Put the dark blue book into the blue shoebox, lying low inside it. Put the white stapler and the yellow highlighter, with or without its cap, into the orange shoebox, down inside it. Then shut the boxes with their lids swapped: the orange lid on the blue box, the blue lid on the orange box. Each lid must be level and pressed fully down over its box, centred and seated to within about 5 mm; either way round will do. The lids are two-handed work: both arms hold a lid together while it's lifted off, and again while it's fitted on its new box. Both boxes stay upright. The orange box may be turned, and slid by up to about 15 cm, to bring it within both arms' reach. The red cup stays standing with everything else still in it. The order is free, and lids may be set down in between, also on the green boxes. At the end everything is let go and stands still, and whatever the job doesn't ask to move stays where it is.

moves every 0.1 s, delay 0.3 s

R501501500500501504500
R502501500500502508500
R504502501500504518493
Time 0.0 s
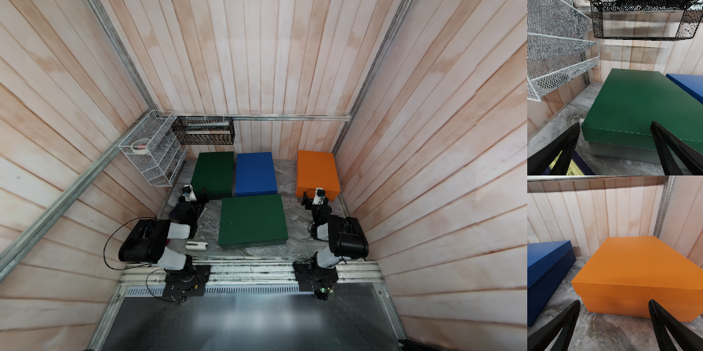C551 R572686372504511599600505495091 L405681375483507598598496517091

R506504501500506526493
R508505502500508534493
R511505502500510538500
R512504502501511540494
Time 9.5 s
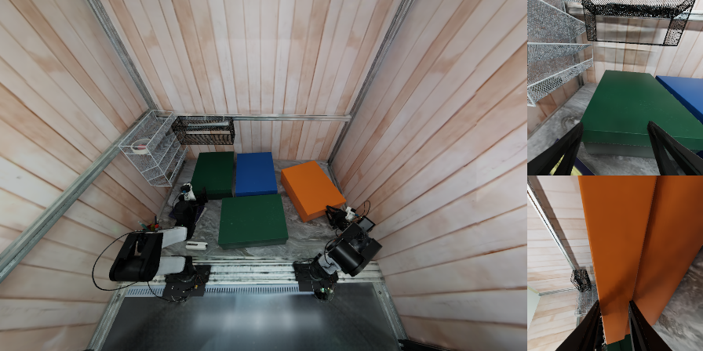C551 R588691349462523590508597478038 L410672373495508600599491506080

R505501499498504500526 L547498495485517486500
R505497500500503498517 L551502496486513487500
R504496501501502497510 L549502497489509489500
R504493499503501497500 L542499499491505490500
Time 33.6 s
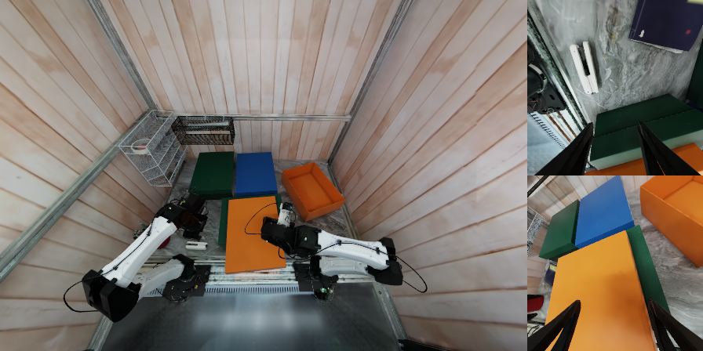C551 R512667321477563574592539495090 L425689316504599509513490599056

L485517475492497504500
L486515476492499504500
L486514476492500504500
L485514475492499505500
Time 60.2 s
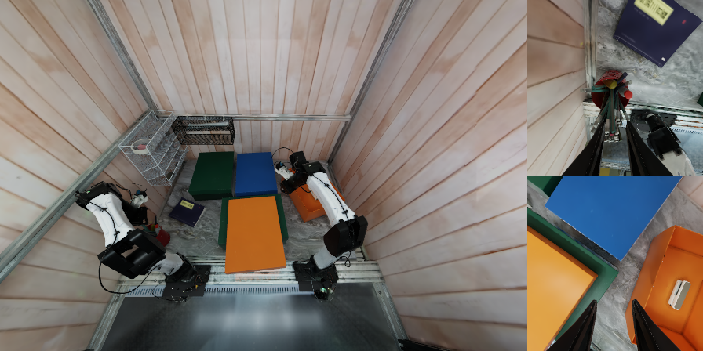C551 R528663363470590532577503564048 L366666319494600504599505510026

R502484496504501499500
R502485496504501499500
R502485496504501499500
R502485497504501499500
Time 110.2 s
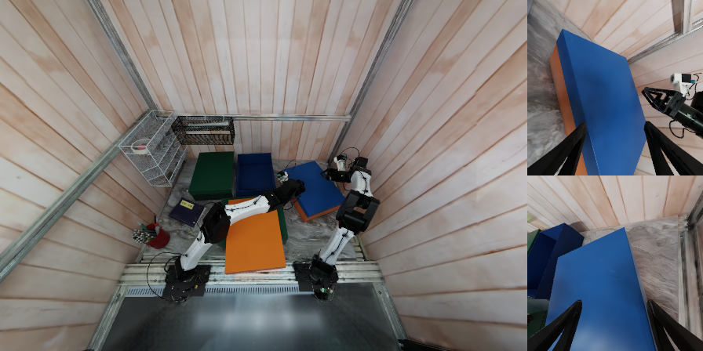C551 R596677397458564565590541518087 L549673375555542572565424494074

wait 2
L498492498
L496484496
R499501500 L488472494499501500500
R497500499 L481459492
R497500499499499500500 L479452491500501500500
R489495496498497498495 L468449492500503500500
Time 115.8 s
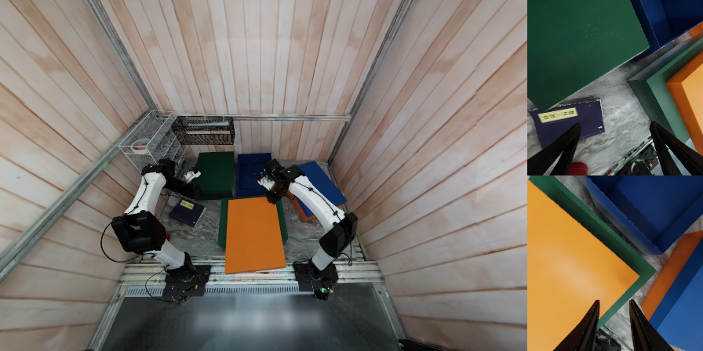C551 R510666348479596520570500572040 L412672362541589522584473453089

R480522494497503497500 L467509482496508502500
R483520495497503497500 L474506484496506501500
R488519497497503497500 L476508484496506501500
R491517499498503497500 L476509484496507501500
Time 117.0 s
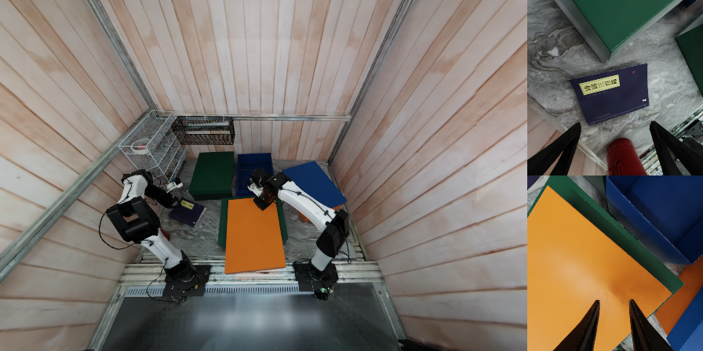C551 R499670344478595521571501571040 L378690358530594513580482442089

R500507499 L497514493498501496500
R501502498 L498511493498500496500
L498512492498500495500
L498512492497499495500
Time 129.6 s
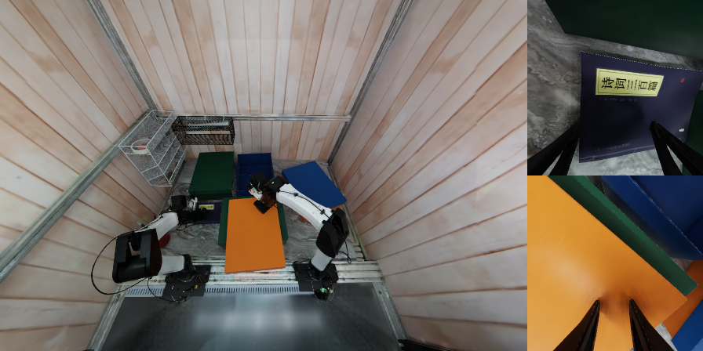C551 R500677343483597519572499569040 L409712349518588545596475509090

R520542480484499484500 L485501491498501499500
R520542480484499484500 L482501492
R520542480484499484500 L478500495498500503500
R520542480484499484500 L480500503500500506500
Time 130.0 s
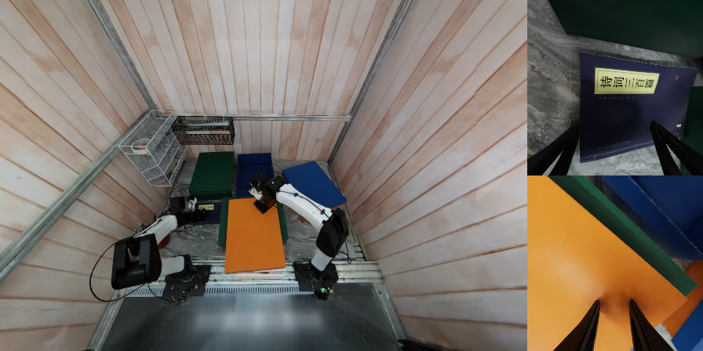C551 R500677343483597519572499569040 L409711348521586546596472508090

R520542480484499484500 L483500511501499506500
R520542480484499484500 L486500524503498507500
R520542480484499484500 L486498533504497507500
R520542480484499484500 L486498531505497507500
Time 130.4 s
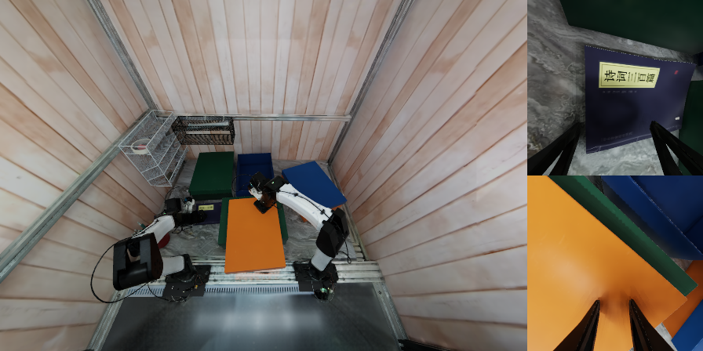C551 R500677343483597519572499569040 L408712346524586545595469507090

R520542480484499484500 L489499525504496507500
R520542480484499484500 L492501518503495507500
R520542480484499484500 L492500515502495506500
R520542480484499484500 L496501513502497504500
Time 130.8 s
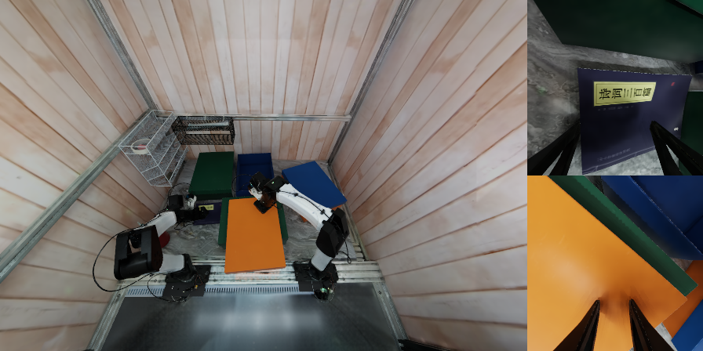C551 R500677343483597519572499569040 L409712352525585547595469505089

R520542480484499484500 L499500512502498503500
R520542480484499484500 L502500511
R520542480484499484500 L505500509502501500500
R520542480484499484500 L508499508502502498500
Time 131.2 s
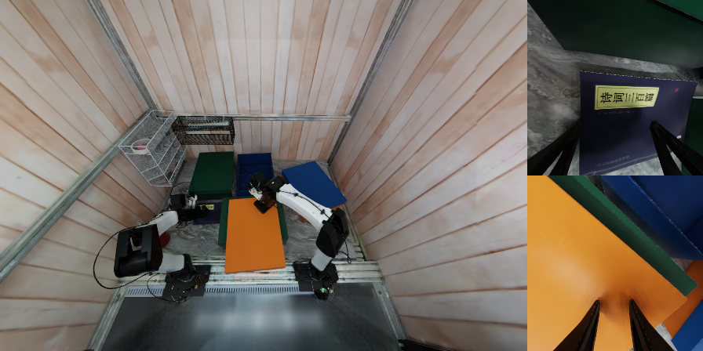C551 R500677343483597519572499569040 L409712354521585548596472507089

R520542480484499484500 L509499508502503497500
R520542480484499484500 L511499508502504496500
R520542480484499484500 L513499507502505495500
R520542480484499484500 L513499507502505495500
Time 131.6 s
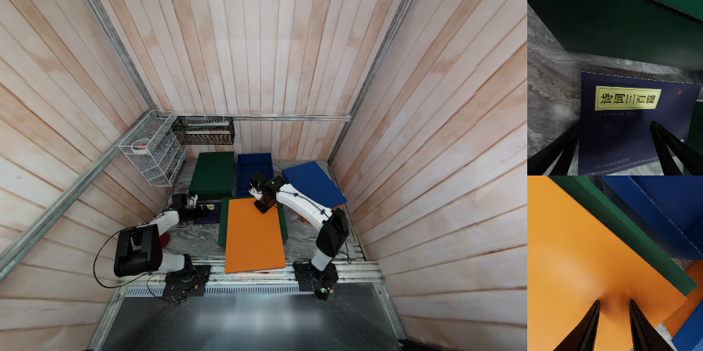C551 R500677343483597519572499569040 L409712355518586548596474509089

R520542480484499484500 L513499507502505495500
R520542480484499484500 L513499507502505495500
R520542480484499484500 L513499507502505495500
R520542480484499484500 L513499507502505495500
R520542480484499484500 L513499507502505495500
R520542480484499484500 L513499507502505495500
R520542480484499484500 L512499507502505495500
R520542480484499484500 L517496502501506494500
R520542480484499484500 L521493497500507493500
R520542480484499484500 L520492496500507493500
R520542480484499484500 L520490497500507493500
R519542480484499484500 L519488497500507493500
R519542480484499484500 L519486496499507492500
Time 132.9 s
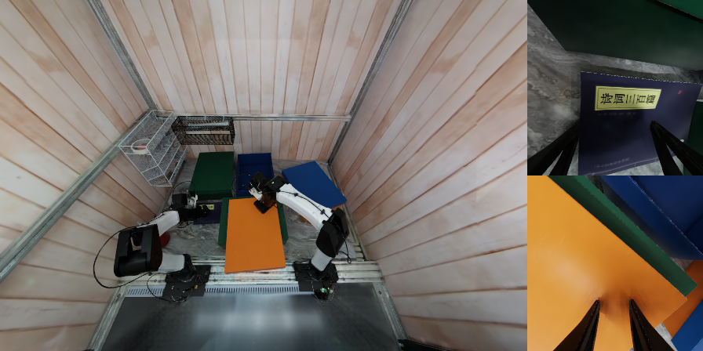C551 R501677343483597519572499569040 L409712354518586548596474509090

R519542480484499484500 L520480495498507492500
R519542480484499484500 L520476494498507492500
R519542480484499484500 L521472493498507492500
R519542480484499484500 L522471492497506492500
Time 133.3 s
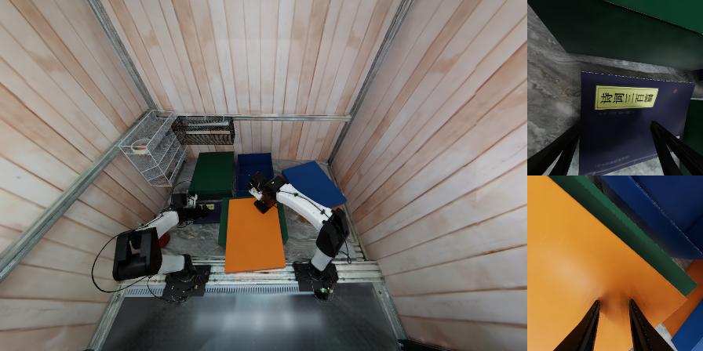C551 R501677343483597519572499569040 L409709354518585549596475509090

R519542480484499484500 L523470491496506494495
R519542480484499484500 L523471491496506495495
R519542480484499484500 L524471490495505496490
R518542480484499484500 L525472490494505497490
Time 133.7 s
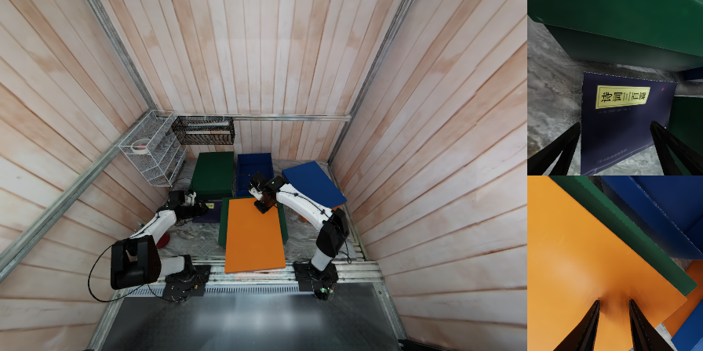C551 R501677343483597519572499569040 L410702353519585548596474508089

R518542480484499484500 L526473490492504497490
R518542481484499484500 L527475489491504498490
R517542481484499484500 L528478490487503498490
R517542481484499485500 L528481490484503499490
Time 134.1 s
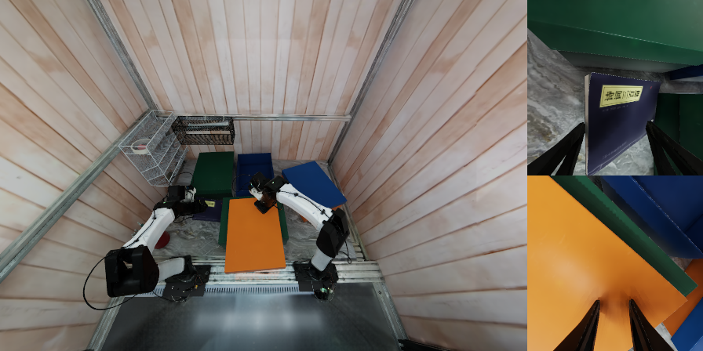C551 R501677342483597519572499569040 L414691353516586548598479506076

R517542481484499485500 L528485491481502499490
R516542481484499485500 L525491491480501501490
R516542481484499485500 L524494491480500503490
R516542481484499485500 L524496492480500504490
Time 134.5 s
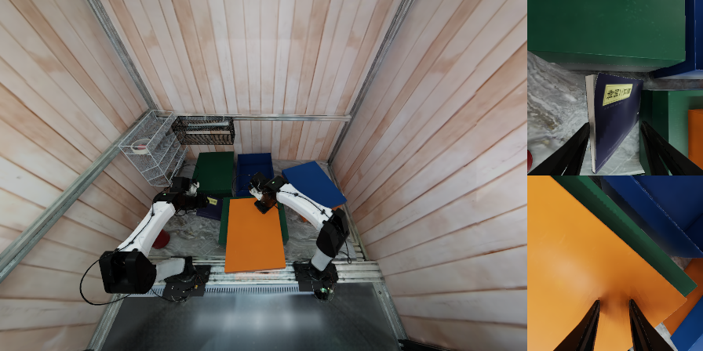C551 R501677342484597518572499569040 L421679354515589542598481504062

R516542481484499485500 L525499493479499505492
R516542481484499485500 L524502493479498507500
R516542481484499485500 L522505494479497508500
R516542481484499485500 L518508494480496509500
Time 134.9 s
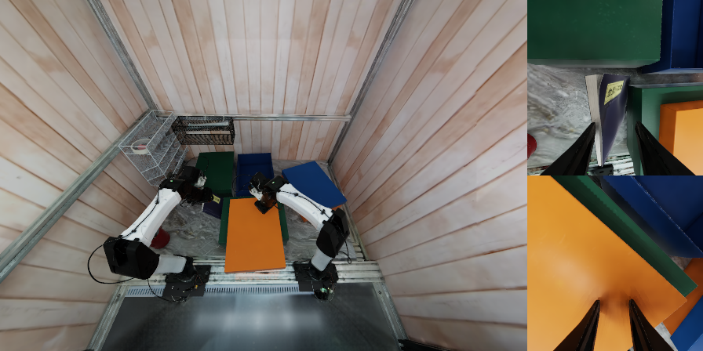C551 R501677342484597518572499569040 L431672355515594531599483503048

R516542481484499485500 L505512493483495509500
R516542481484499485500 L501513493485495508500
R516542481484499485500 L499513494487496508500
R516542481484499485500 L498513495487497508500
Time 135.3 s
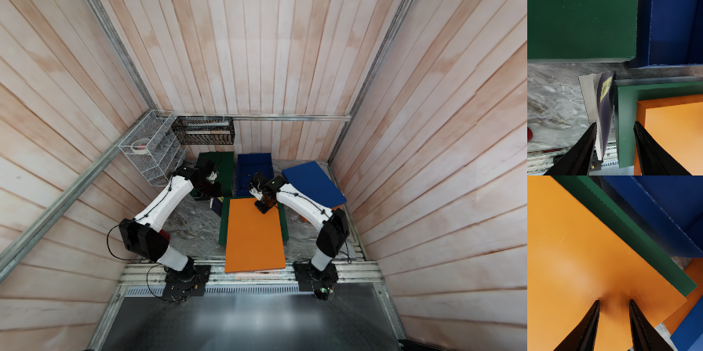C551 R501677342484597518572499569040 L443669356514597521599485503047

R516542481484499485500 L499513495488497508500
R516542481484499485500 L497513495489497507500
R516542481484499485500 L496513496490498507500
R516542481484499485500 L496513496491498507500
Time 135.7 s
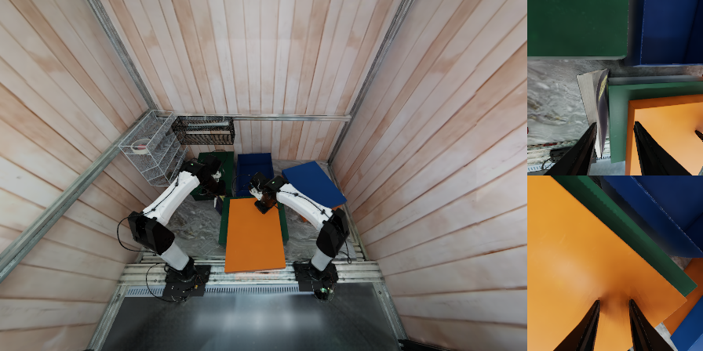C551 R501677342484597518572499569040 L446669357513598516599486505047

R516542481484499485500 L493514496491498507500
R516542481484499485500 L494513497492498507500
R516542481484499485500 L496513498493498507500
R516542481484499485500 L496513499494498507500
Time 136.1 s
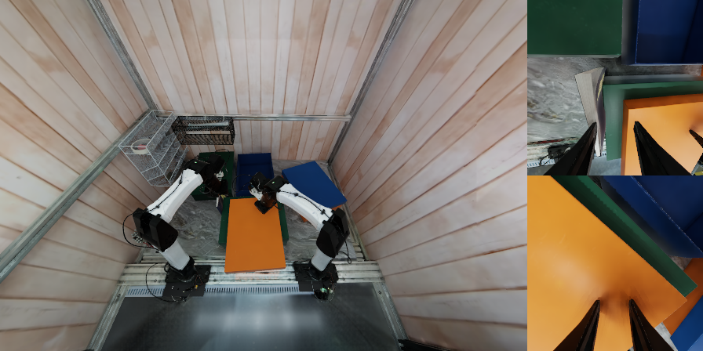C551 R501677342484597518572499569040 L449669357514598514599486505047

R516542481484499485500 L493512500495498507500
R516542481484499485500 L488507504498498507500
R516542481484499485500 L485505505499498507500
R516542481484499485500 L485505505499498507500
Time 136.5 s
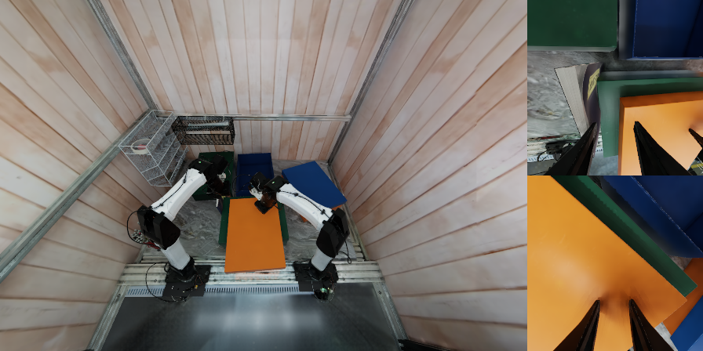C551 R501677342484597518572499569040 L452671355514599508599486505047

R516542481484499485500 L485505505499498508500
R516542481484499485500 L487504505500498507500
R516542481484499485500 L489502505501499506500
R516542481484499485500 L491499504501499504500
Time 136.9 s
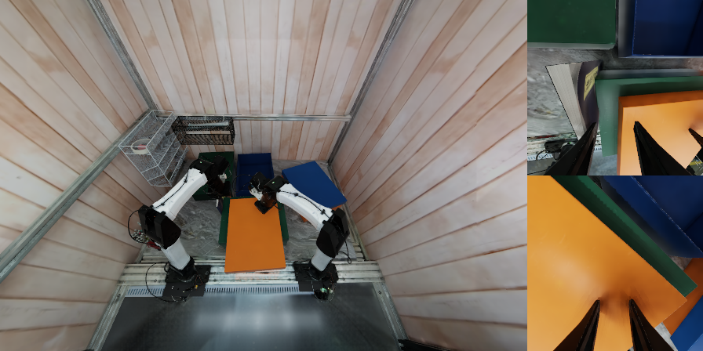C551 R501677342484597518572499569040 L452672354513599506599487506047

R516542481484499485500 L494498503
R516542481484499485500 L496499502
R516542481484499485500
R516542481484499485500
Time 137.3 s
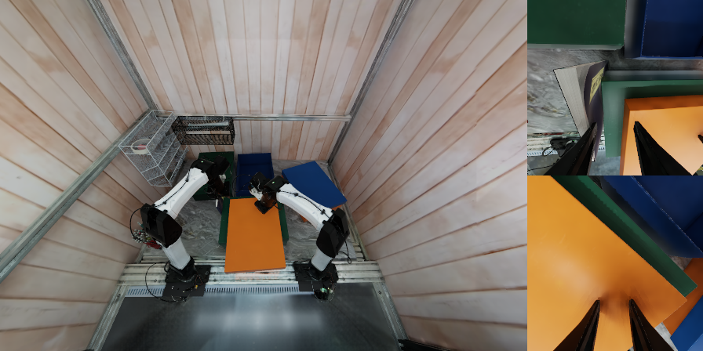C551 R501677342484597518572499569040 L449672356508599507599491507047

R516542481484499485500
R516542481484499485500
R516542481484499485500
R516542481484499485500
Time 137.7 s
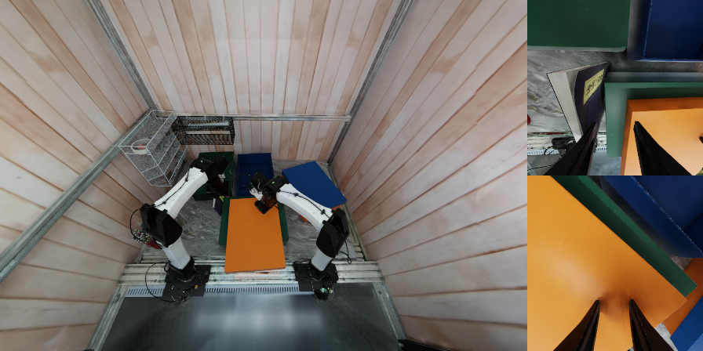C551 R501677342484597518572499569040 L449672356507599507599492507047

R516542481484499485500
R516542481484499485500
R516542481484499485500
R516542481484499485500
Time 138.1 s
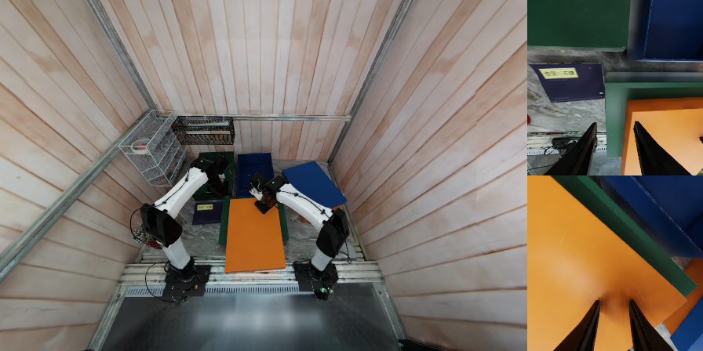C551 R501677342484597518572499569040 L449672356507599507599492507047

R516542481484499485500 L490504499503500501506
R516542481484499485500 L478507498507500503506
R516542481484499485500 L465511497511500505508
R516542481484499485500 L459507499517501506505
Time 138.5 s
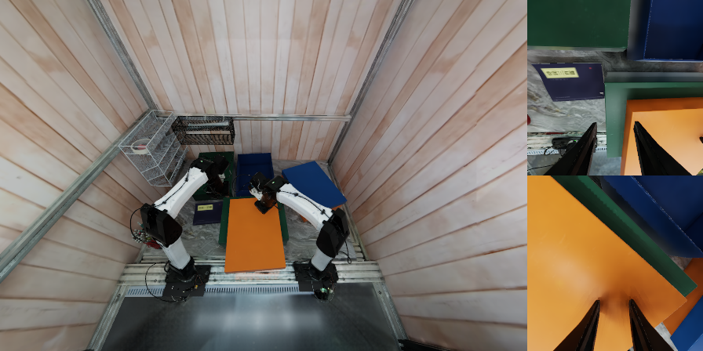C551 R501677342484597518572499569040 L449672356507599507599492507048

R516542481484499485500 L458504504522502507500
R516542481484499485500 L472500508519502505500
R516542481484499485500 L476507513519502504500
R516542481484499485500 L477515515519502503500
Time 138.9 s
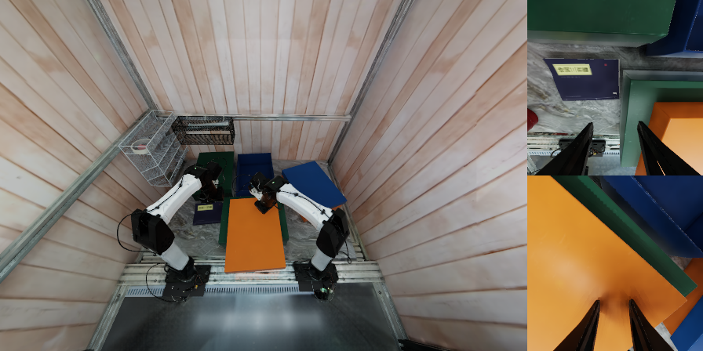C551 R501677342484597518572499569040 L436679351501599512600498508056

R516542481484499485500 L470524511520502503500
R516542481484499485500 L478512512518502502500
R516542481484499485500 L483511517519502502500
R516542481484499485500 L486515520520503501500
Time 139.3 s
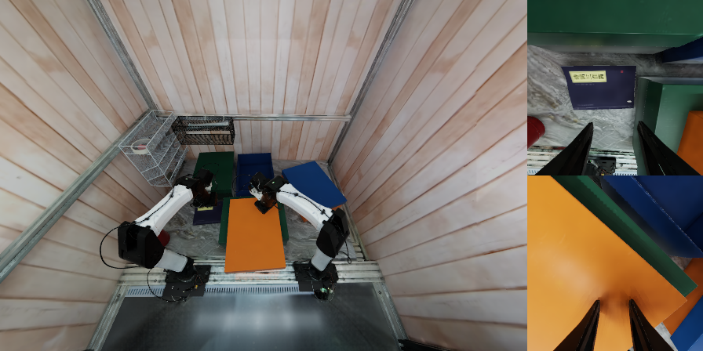C551 R501677342484597518572499569040 L428685351498598522600500508056

R516542481484499485500 L483524515518502501500
R516542481484499485500 L487528514515501501500
R516542481484499485500 L496527519514502500500
R516542481484499485500 L501522520513502500500
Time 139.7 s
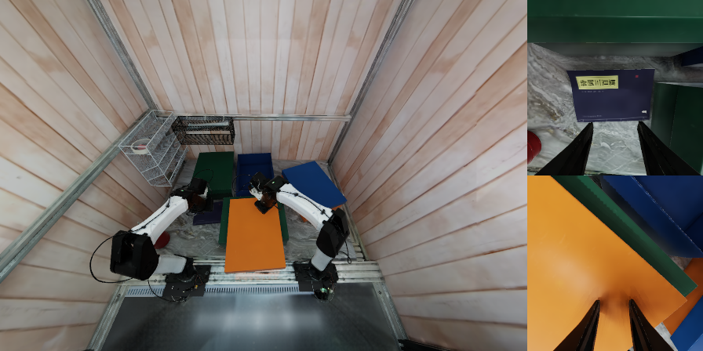C551 R501677342484597518572499569040 L420696350497595532600501507056

R516542481484499485500 L502522518511501500500
R516542481484499485500 L501522516509500500500
R516542481484499485500 L501518511507500500500
R516542481484499485500 L500513507505500500500
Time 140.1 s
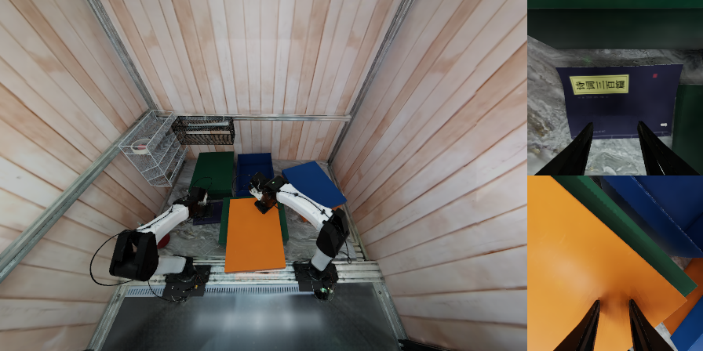C551 R501677342484597518572499569040 L419706351497593536600501506056

R516542481484499485500 L500507502503500500500
R516542481484499485500 L500505497501500500500
R516542481484499485500 L500505489
R516542481484499485500 L501505481
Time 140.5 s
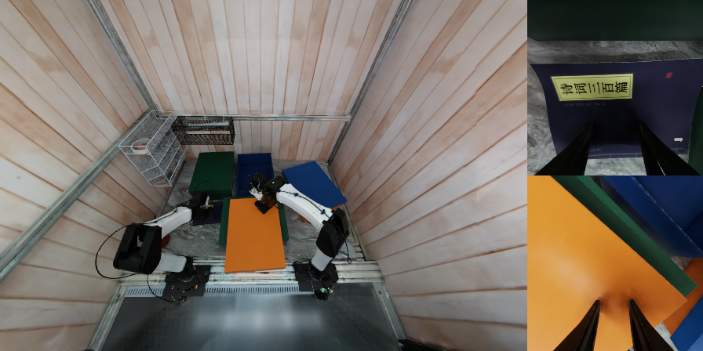C551 R501677342484597518572499569040 L419713351497593537600501506056

R516542481484499485500 L501506474499500501500
R516542481484499485500 L501506469497500501500
R516542481484499485500 L501506468496500501500
R516542481484499485500 L502505467496500501500
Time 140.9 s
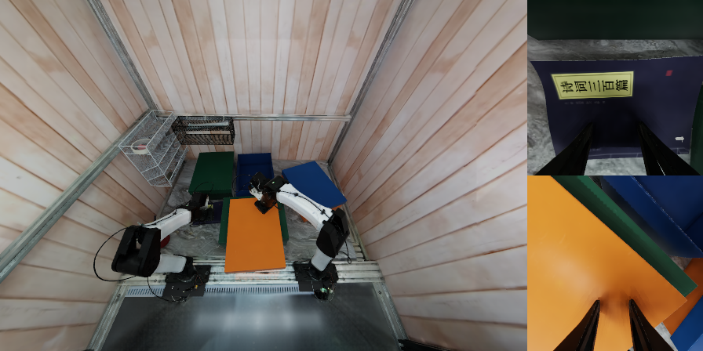C551 R501677342484597518572499569040 L418713349497592539600500506056

R516542481484499485500 L502505471497500501500
R516542481484499485500 L501504476
R516542481484499485500 L501503485
R516542481484499485500 L500501491
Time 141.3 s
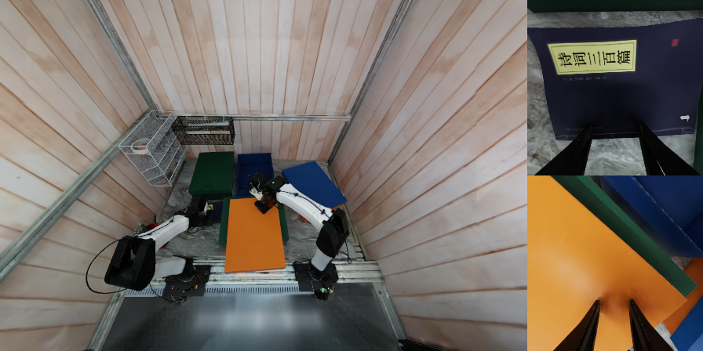C551 R501677342484597518572499569040 L419714342498593537600501504056

R516542481484499485500 L502494503504498500500
R516542481484499485500 L502486514509498499500
R516542481484499485500 L503477517510498499500
R516542481484499485500 L503469519511498499500
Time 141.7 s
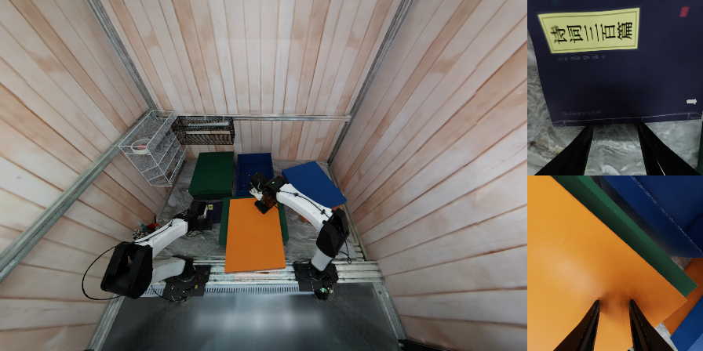C551 R501677342484597518572499569040 L418715337497594534600502504056

R516542481484499485500 L497465520509498496516
R516542481484499485500 L489468517506499493516
R516542481484499485500 L479477515501500489522
R516542481484499485500 L476484514499502486514
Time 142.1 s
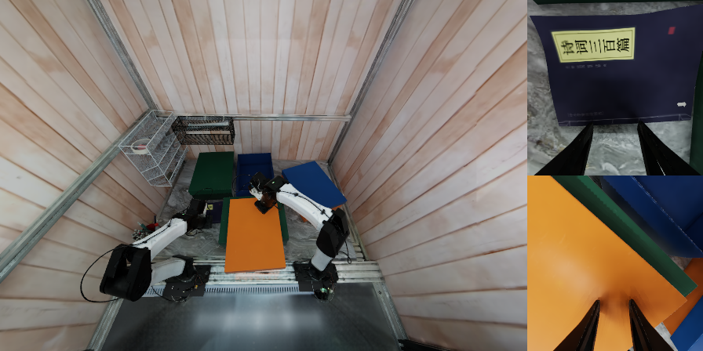C551 R501677342484597518572499569040 L419711340498592538600501505060

R516542481484499485500 L482489513499505486507
R516542481484499485500 L489493511499507487505
R516542481484499485500 L495494510500508488505
R516542481484499485500 L496494510502507490500
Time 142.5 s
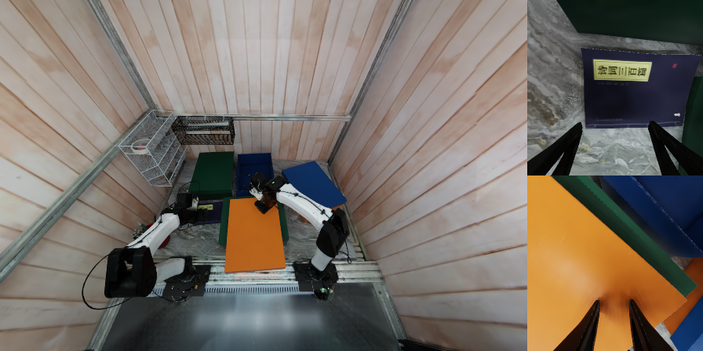C551 R501677342484597518572499569040 L408705345504593537599490513085

R516542481484499485500 L497494510503506491500
R516542481484499485500 L498494509503506493500
R516542481484499485500 L500493509503505495500
R516542481484499485500 L501495508504504496500
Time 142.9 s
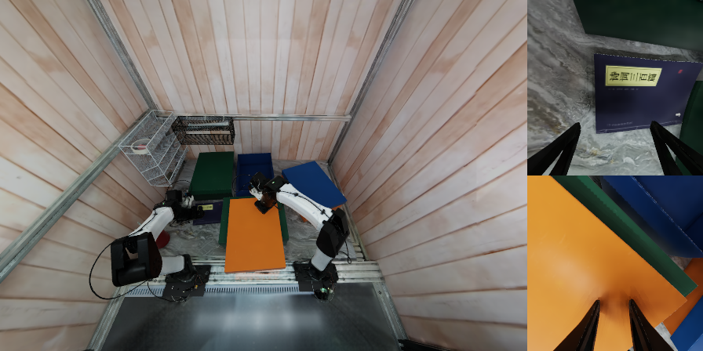C551 R501677342484597518572499569040 L404705346515593534597480511090

R516542481484499485500 L501497507504503497500
R516542481484499485500 L500500507503503497500
R516542481484499485500 L499501507503502498500
R516542481484499485500 L500499508504502499500
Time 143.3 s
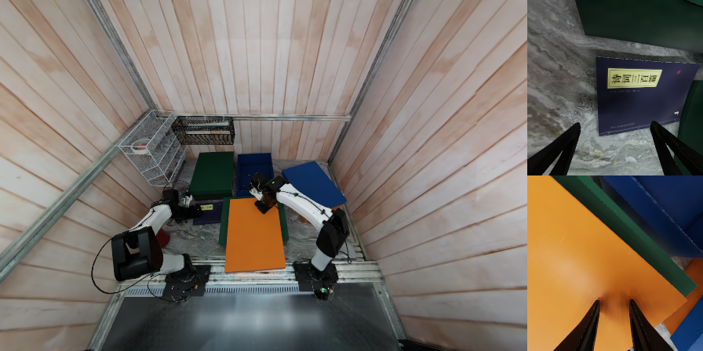C551 R501677342484597518572499569040 L403706347519592533597477509090

R516542481484499485500 L501495509505502499500
R516542481484499485500 L501494509506502499500
R516542481484499485500 L501495508505502499500
R516542481484499485500 L501495508505501499500
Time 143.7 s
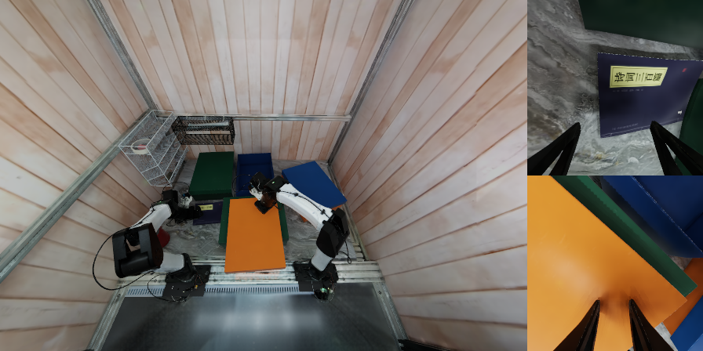C551 R501677342484597518572499569040 L403707347521593531597476508090

R516542481484499485500 L502495508505501500500
R516542481484499485500 L502495507504501500500
R516542481484499485500 L501496505503501500500
R516542481484499485500 L502497503
